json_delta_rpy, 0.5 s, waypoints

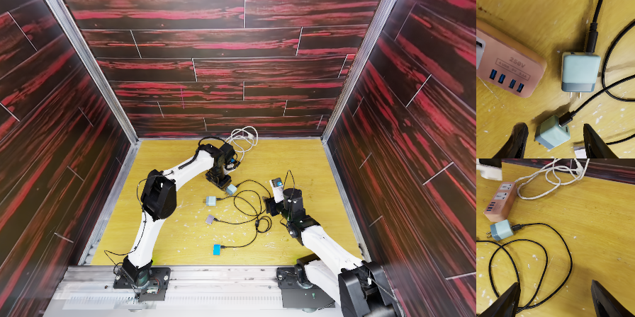R 293 -203 113, 78 31 -54, 36 -93 -1, 73. L 368 29 74, 3 -3 -100, -64 -77 0, 57. Camera -128 -64 891, 63 1 -78, 0 -100 -1

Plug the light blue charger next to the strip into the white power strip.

{"right": {"position": {"x": 4.1, "y": -7.0, "z": 6.9}, "rotation": {"roll": 0.6, "pitch": -2.5, "yaw": -2.4}}, "left": {"position": {"x": 8.4, "y": -32.7, "z": -10.6}, "rotation": {"roll": 1.0, "pitch": 0.9, "yaw": 0.9}, "grip": 0.60}}
